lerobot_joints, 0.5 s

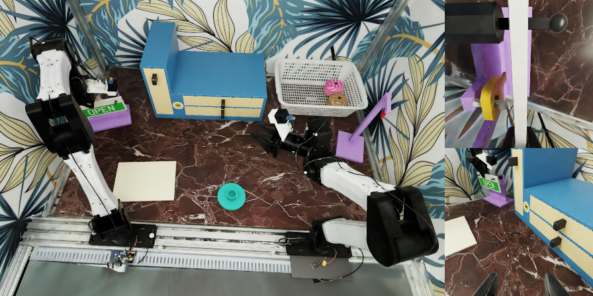R joints 16 69 27 28 -45 -11, 294 -98 191, 46 87 -18, 88 -47 0, 39. L joints 23 121 120 -81 1 94, 403 477 149, 11 4 -99, -94 -33 -12, 7. Camera -173 6 848, 52 0 -86, 4 -100 2
{"right_j1.pos": 15.8, "right_j2.pos": 69.4, "right_j3.pos": 27.0, "right_j4.pos": 28.4, "right_j5.pos": -44.7, "right_j6.pos": -11.1, "right_grip.pos": 44, "left_j1.pos": 23.1, "left_j2.pos": 121.3, "left_j3.pos": 120.1, "left_j4.pos": -80.8, "left_j5.pos": 1.3, "left_j6.pos": 93.9, "left_grip.pos": 7}

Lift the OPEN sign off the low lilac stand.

{"right_j1.pos": 15.8, "right_j2.pos": 69.4, "right_j3.pos": 27.0, "right_j4.pos": 28.4, "right_j5.pos": -44.7, "right_j6.pos": -11.1, "right_grip.pos": 45, "left_j1.pos": 23.1, "left_j2.pos": 121.4, "left_j3.pos": 121.2, "left_j4.pos": -81.5, "left_j5.pos": 1.3, "left_j6.pos": 94.0, "left_grip.pos": 0}
